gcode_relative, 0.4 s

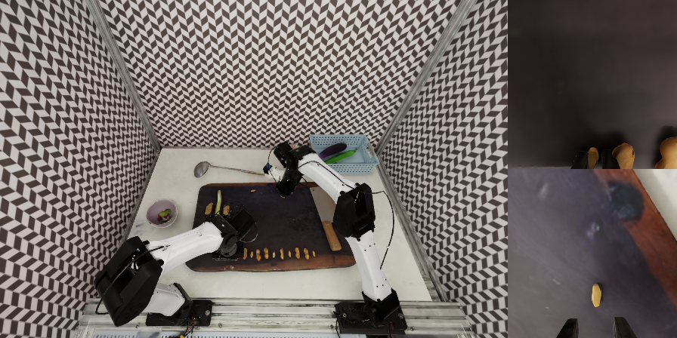R 423 -53 78, 7 9 -99, 82 -57 0, 27. L 176 155 46, 10 0 -99, 4 -100 0, 10. Camera -101 74 865, 63 0 -77, 1 -100 1

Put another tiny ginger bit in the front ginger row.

T1 G91 G1 X2.0 Y1.5 Z-16.5 A-0.1 B0.2 C-1.2 S27.2
T2 G91 G1 X0.3 Y-0.3 Z4.6 A0.0 B0.0 C0.0 S24.2
